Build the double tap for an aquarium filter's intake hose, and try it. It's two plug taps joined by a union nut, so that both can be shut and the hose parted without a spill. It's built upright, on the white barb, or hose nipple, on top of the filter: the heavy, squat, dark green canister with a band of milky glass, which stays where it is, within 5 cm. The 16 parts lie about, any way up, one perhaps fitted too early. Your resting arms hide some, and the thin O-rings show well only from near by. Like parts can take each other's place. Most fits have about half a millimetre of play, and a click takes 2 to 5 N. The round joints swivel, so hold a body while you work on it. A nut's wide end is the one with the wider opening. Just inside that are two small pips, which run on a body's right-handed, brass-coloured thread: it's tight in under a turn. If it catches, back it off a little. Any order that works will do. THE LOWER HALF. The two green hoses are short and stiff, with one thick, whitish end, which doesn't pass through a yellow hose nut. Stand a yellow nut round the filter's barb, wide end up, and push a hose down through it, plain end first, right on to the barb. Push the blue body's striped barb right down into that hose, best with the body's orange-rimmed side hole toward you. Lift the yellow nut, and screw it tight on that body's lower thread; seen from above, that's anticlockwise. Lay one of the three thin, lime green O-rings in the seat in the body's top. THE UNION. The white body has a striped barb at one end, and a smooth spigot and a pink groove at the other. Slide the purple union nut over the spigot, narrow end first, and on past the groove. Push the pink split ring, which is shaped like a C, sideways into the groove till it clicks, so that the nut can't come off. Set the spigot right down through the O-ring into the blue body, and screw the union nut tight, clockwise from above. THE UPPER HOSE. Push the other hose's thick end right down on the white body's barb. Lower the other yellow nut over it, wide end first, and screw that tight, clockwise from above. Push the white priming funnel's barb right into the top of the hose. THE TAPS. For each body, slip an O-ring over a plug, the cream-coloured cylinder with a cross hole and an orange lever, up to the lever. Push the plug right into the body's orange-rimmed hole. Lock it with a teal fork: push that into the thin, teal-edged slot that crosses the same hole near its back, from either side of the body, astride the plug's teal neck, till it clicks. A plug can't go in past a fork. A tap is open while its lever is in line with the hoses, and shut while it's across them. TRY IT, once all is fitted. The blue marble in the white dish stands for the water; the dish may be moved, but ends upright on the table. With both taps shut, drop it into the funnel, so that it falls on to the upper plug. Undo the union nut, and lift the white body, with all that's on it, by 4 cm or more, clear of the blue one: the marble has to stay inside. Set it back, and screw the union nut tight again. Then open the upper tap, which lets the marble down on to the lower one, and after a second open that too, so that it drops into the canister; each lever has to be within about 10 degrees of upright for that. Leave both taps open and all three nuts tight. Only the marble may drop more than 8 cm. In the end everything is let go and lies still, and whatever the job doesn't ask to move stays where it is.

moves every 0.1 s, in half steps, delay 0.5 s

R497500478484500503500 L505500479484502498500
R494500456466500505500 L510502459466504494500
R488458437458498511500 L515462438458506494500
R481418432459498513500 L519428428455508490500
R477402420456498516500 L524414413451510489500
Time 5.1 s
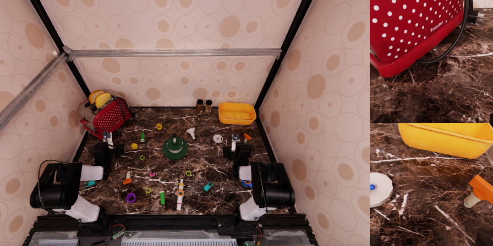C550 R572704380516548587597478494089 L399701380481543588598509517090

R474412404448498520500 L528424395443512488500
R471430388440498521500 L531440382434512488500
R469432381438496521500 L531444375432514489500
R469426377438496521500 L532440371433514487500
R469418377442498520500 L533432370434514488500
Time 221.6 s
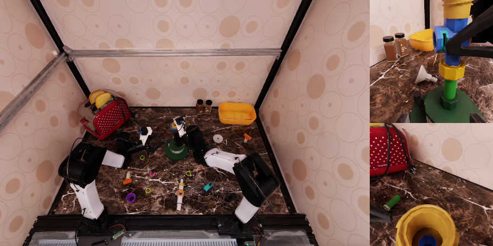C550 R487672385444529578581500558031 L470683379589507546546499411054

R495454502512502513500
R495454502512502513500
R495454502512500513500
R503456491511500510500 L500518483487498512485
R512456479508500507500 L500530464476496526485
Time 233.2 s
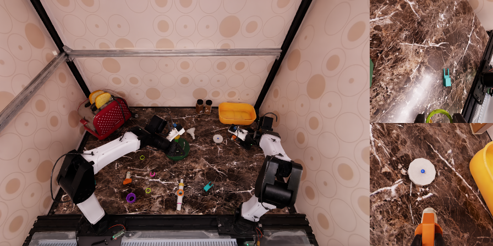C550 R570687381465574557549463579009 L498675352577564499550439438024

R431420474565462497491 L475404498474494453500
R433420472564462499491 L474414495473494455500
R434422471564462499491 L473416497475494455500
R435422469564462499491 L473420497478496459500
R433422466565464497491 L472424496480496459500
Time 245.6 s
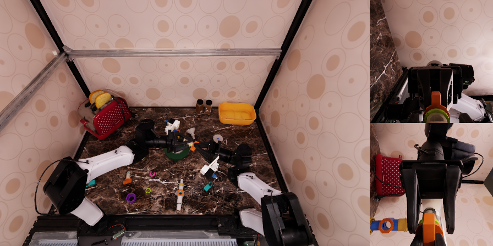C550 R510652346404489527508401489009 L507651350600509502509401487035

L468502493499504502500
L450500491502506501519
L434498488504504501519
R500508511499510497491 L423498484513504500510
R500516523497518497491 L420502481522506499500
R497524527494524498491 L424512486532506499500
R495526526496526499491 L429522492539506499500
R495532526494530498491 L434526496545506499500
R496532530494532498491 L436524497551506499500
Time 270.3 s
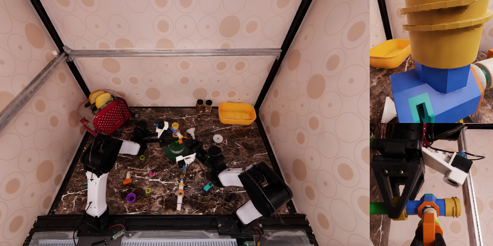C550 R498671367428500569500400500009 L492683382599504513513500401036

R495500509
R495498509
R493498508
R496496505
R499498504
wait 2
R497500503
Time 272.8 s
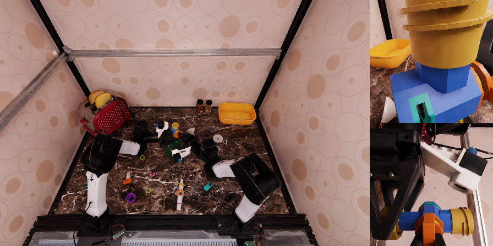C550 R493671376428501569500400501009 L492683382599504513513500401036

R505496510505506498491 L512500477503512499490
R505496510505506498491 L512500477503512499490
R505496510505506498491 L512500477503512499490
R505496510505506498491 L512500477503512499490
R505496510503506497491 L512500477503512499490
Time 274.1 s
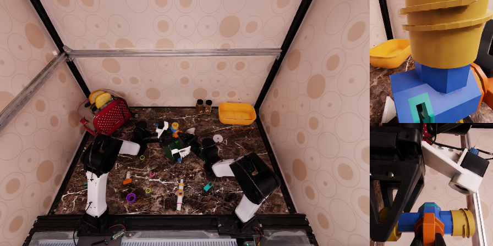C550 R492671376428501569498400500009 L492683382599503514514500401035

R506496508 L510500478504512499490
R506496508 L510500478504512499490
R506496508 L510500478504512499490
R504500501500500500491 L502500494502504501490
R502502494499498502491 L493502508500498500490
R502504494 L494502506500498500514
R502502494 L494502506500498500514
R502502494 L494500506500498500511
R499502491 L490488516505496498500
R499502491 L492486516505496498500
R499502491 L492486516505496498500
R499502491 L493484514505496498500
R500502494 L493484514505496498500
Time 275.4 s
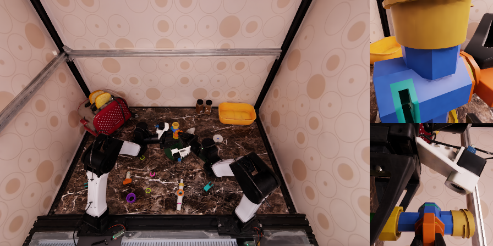C550 R493671376428501570498400500009 L492684381599504513513497401048

R500502494 L467484503507500498500
R498502493 L442482490510506497500
R498502493 L415484487507506498500
R498502493 L405480488509502499500
R498502493 L420466491513502498500
R499502497 L431460497515498499500
R499502502499500502491 L435464505513494498500
R499502502499500502515 L447474494508492501491
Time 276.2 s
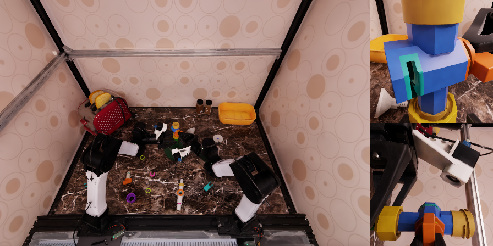C550 R493671376428501570499400500009 L487687380599505511511495401048

R501502503499502502515 L461478484508492503491
R501502503499502502512 L475476468507494505495
R501506503 L478474460508492507500
R515510480496498499500 L474478453506490508500
R531512460495496496500 L472484448504486512500
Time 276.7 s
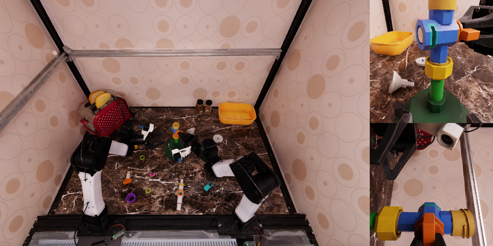C550 R493671376428500569500400500010 L472687381599505512512495401047

R550506441489498494500 L471492443502482513500
R555482434489500494500 L471496439500480517500
R539484450489500494500 L476498460502482513500
R514472479491500495500 L478502460498482516500
R497468503491500495500 L480510453494480517500
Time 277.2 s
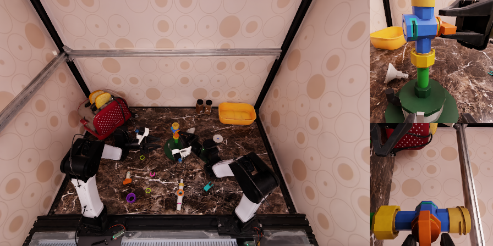C550 R494672375428500569501400500023 L467686372599508514514494401040

R492462512493500495500 L482512449492480516500
R485442520500500500500 L483512441495478521500
R481442525504500501500 L484516437495474526500
R478456526504500501500 L488520438495474526500
R485476518 L491526435490468528500
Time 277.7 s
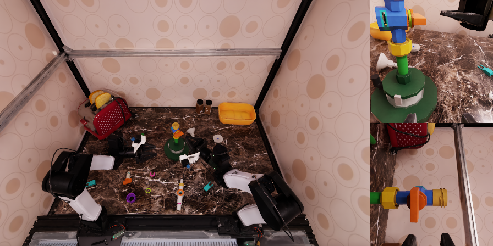C550 R502667366428501570500400502023 L464686360597516519521492403040

R488494509 L492534438485458531500
R492498504 L489532458485464524500
R493496502 L501520466490458522500
R493496502 L514516473493452521500
R493494502 L525516458493452521500
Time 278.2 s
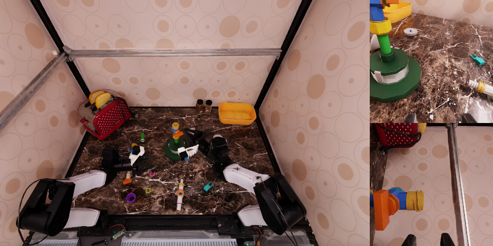C550 R500657370428498570501400499023 L462688345592527528532491406040

R495494502 L526506475498452516500
R497494503 L527514495495450515500
L536516500495454513500
L528500512499460508500
L538480520506464502500
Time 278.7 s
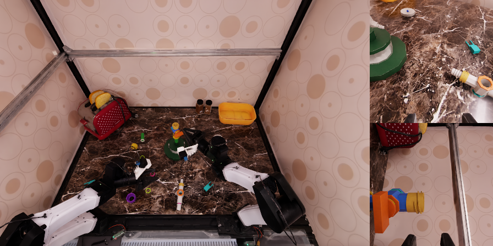C550 R499657370428499570501400500023 L468690330584541536543492410040

L548472519507470498500
L568478505504476499500
L557476507503480497500
L560476510503478497500
L567480513503478499500
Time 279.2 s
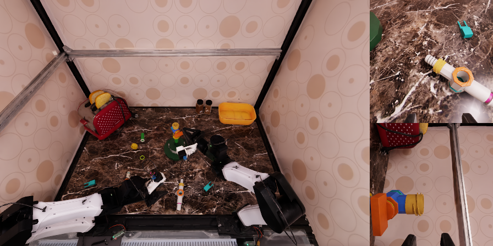C550 R499657371428500570500400501023 L478698319571557542555494416040

L576492507501480504500
L578498506500482506500
L576500512502480507500
L554494517503482503500
L553492518505484504500
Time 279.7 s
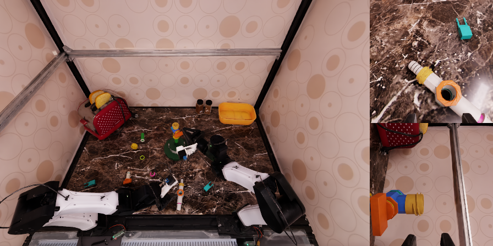C550 R499657371428500570500400501023 L490701315565563543558496419040

L550492520504484506500
L545488518505486504500
L540490518504488501500
L531490519506488502500
L535490521506490502500
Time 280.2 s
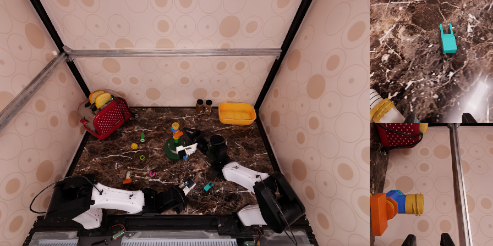C550 R499657371428500570500400501023 L506706313558569543561498421040

L533488522506490500500
L526484524507490498500
L521484524508490496500
L519484526508490496500
L515482524508490496500
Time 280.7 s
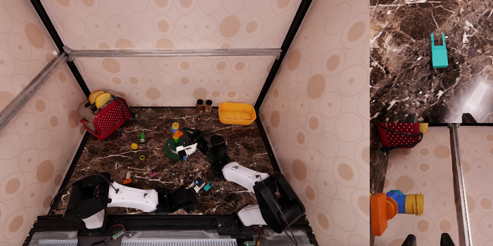C550 R499657371428500570500400501023 L516708314554573543564498423040

L515484524510492497500
L512486525510492497500
L512488527510492497500
L512484525508492496500
L510478525508492494500
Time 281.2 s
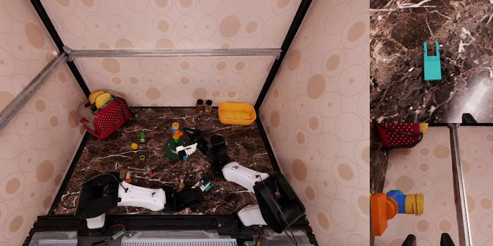C550 R499657371428500570500400501023 L520709315553573543564498423040

L508474526509492493500
L506476525508492494500
L506476525508492494500
L507476523508492494500
L505478521508492494500
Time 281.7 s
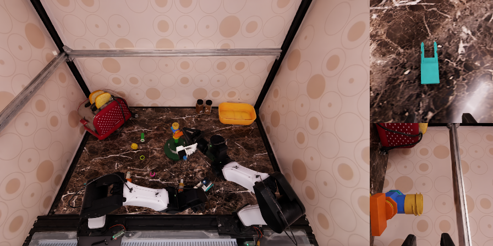C550 R499657371428500570500400500023 L521711315552574543564499424040

L503482516508494496500
L503488510505496498500
L502490505
L503492503
L502496501
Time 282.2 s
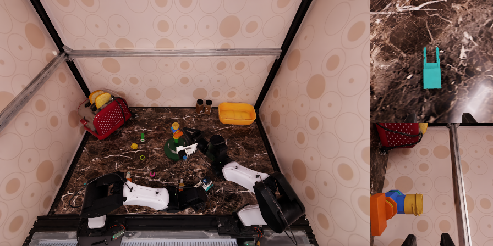C550 R499657371428500570500400500023 L522709317552573545566500425040

hold
hold
L514506507499504496500
L526516516499504496500
L525518513499506496500
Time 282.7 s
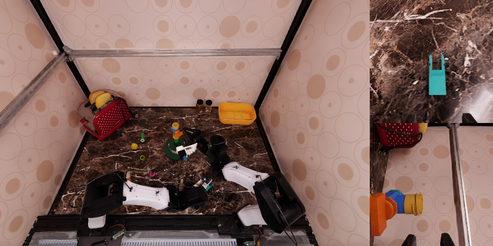C550 R499657371428500570500400500023 L522708319552571548567501426040

L523530508
L516534503497506501500
L516534503497504503500
L516532503497504503500
L512528502497504503500
L510528501497504503500
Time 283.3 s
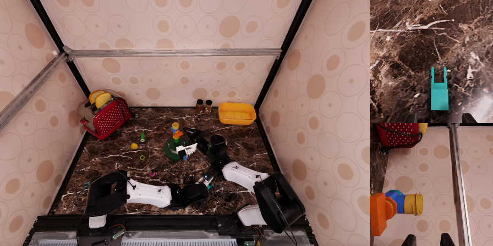C550 R499657371428500570500400500023 L525708322553569549568500427040

L508530501497504503500
L508532501496504505500
L505528498496504505500
L504524495495504502500
L503520492495504502500
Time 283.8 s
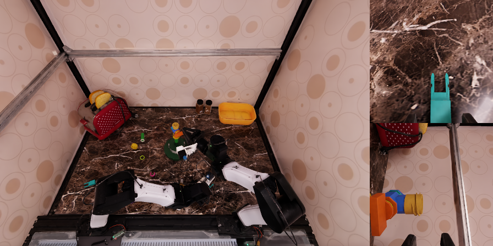C550 R499657371428500570500400500023 L528712324553569550568500427040

L501518492495506502500
L501520492497504503500
L501520492497504503500
L498518493497504503500
L498512493
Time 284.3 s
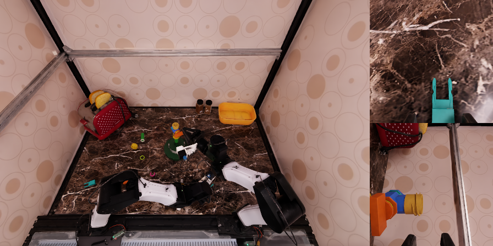C550 R499657371428500570500400500023 L529714326552569550569501427040

L499504496
L499504497
hold
hold
L496502499
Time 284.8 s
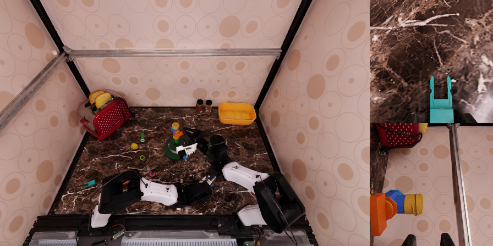C550 R499657371428500570500400500023 L529716325553570548567500426040

L496504499
L496502499
L496502499
L496502499
L496502499
R502500501494502504539 L496504499499500502471
R503500503488504511539 L498502499499500502471
R503498503484504516520 L498502499499500502485
R503498503481506519500 L498502499499500502492
R502498501478506522500 L493478489498500506492
R502498501475506523500 L486456480495502509492
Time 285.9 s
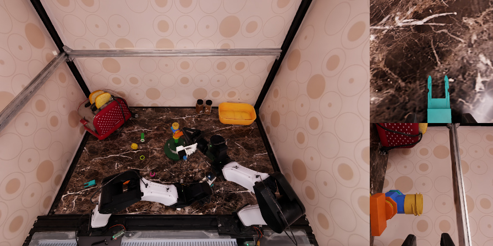C550 R499657371428500570500400500032 L529716325553570547567500426033

R504500501475506523500 L484446454494506506490
R505504504475506523500 L488438430493510502490
R503506503475506523500 L499434411492512493490
R502508501475506523500 L492444406489514494490
R502508501475506523500 L483456409489512496490
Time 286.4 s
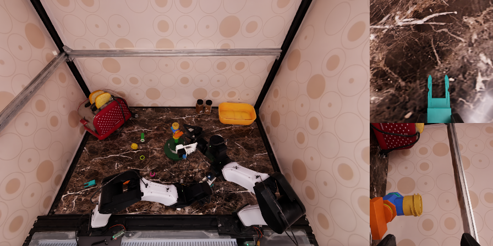C550 R499656371430499571509401508061 L528716325552571547567500426020

R504508501474508525500 L477460414491512497490
R506510500474508527500 L471458414491512497490
R506512500474508527500 L467456412491512497490
R507512498473508529500 L464456415491512497490
R508514496473506529500 L458458420491512497490
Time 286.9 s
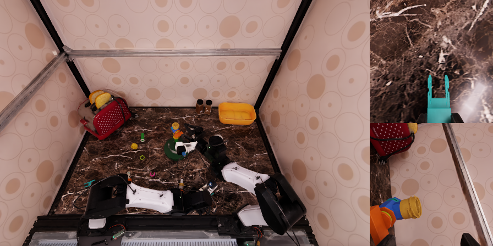C550 R498655371432499573522404519061 L527709311554574540561499420020

R508516496472506531500 L450462423490512499490
R508520494472506531500 L445464428492512499490
R509526493470506532500 L436460442492510497490
R509528493470508532500 L425458455495510496490
R508526494470508530500 L426460470495508496490
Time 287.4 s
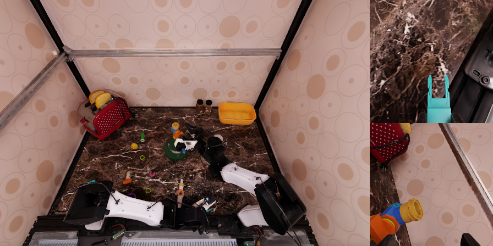C550 R498655371434498575536411529061 L521704293558575531552496415020

R508524494472508531500 L437464510499500496490
R510526495472506531500 L449472544503492497490
R511530493472506531500 L453480568507486498490
R510528495479506522500 L468484556507490498490
R508528494479506522500 L474482561510488497490
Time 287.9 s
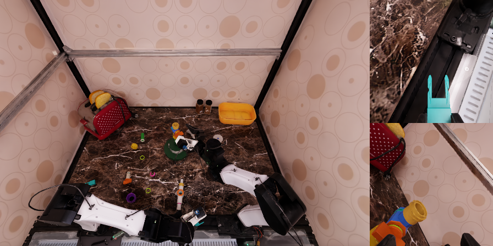C550 R498656370437498577551424540061 L510699281560576523544493410020

R508530494479506524500 L482480570510486495490
R508534494474506527500 L479480590513480494490
R508534496478504520500 L488478566511486493490
R508536496478504522500 L488476564512486491490
R508540496477506524500 L488474570512484491490
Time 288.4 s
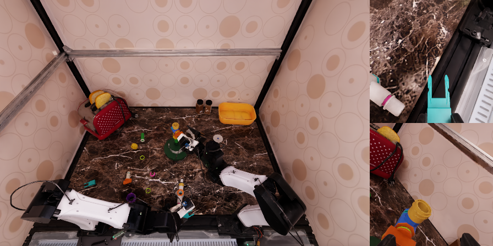C550 R498657369439497579564438546061 L501696288560575527548494412020

R506546494474506525500 L484476583512480491490
R506550494471506528500 L480476582511478493490
R508550494471506528500 L480478569509480493490
R508544496475506523500 L485478550506486494490
R508544496477506524500 L494478530506492494490
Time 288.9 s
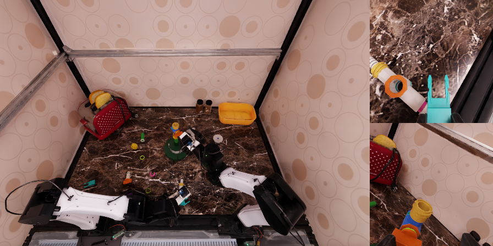C550 R499657368442495581573452550061 L497696301556575536556498417020

R508546494476506526500 L499478515505496493490
R508552494474504527500 L501476509505498491490
R510552495474504527500 L502476507505498491490
R510546495477504524500 L502478507505498491490
R509546493478504522500 L504478508505498493490
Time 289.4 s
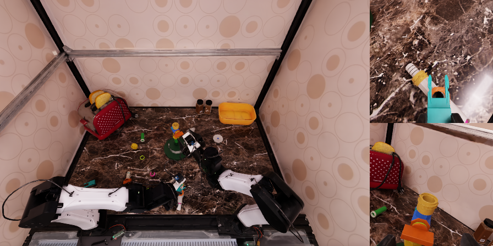C550 R499660367444495583580471552061 L492697315550574545566501425020

R505546493481502519500 L504480508505498493490
R501546496483502513500 L502486507
R501544498485502507500 L501492504
R501538503488502504500 L501496503
R500536506489502502500
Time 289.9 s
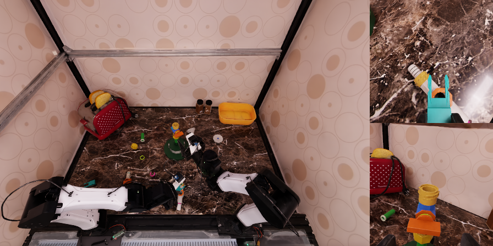C550 R499664366446496584584489553061 L492696315551573546566500425020

R500536511489502500500
R500532511492502499500
R501522509494502500500
R502514507
R502510505
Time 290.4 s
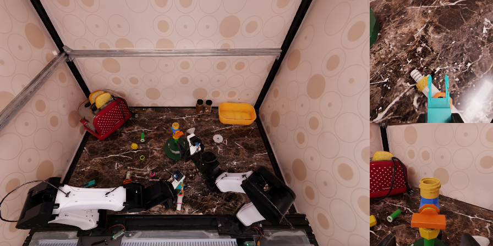C550 R499667366447497584585499553061 L493694316553571547567500426020

R504512506
R504512506
R502512505
R501510503
R502506501
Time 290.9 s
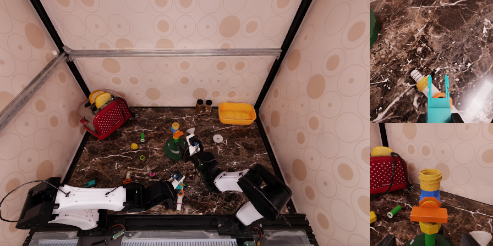C550 R498670367447499584584500553061 L493694316553571547567500426020

hold
hold
hold
hold
hold
